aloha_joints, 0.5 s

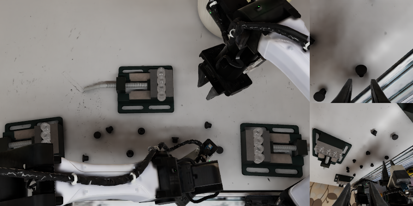R joints 28 98 87 -79 -21 88, 243 -105 173, -16 32 -93, -86 -50 -3, 28. L joints -82 105 64 -37 -8 -35, 71 -50 30, 16 -18 -97, -73 -69 0, 28. Camera -34 3 878, 33 1 -94, 0 -100 -1
[-1.435, 1.838, 1.111, -0.643, -0.138, -0.608, 0.30, 0.497, 1.708, 1.524, -1.381, -0.363, 1.531, 0.30]

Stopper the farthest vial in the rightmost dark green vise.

[-1.435, 1.838, 1.111, -0.643, -0.138, -0.608, 0.29, 0.483, 1.731, 1.503, -1.380, -0.408, 1.522, 0.29]
